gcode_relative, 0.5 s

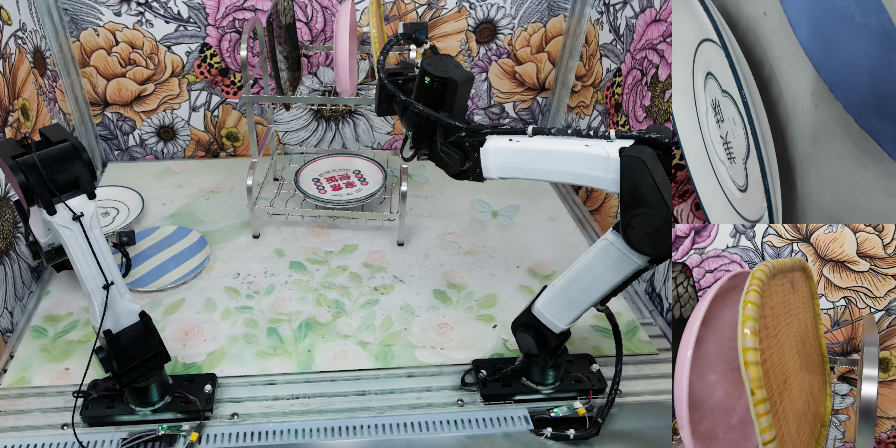R 338 -103 398, 98 14 13, 14 -99 -1, 24. L 389 509 29, 82 6 -57, -57 -4 -82, 33. Camera -556 42 763, 79 -4 -61, -6 -100 -1

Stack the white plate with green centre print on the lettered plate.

T1 G91 G1 X0.0 Y0.0 Z0.0 A0.0 B0.0 C0.0 S24.3
T2 G91 G1 X17.9 Y4.0 Z-11.5 A0.1 B0.2 C0.4 S34.4
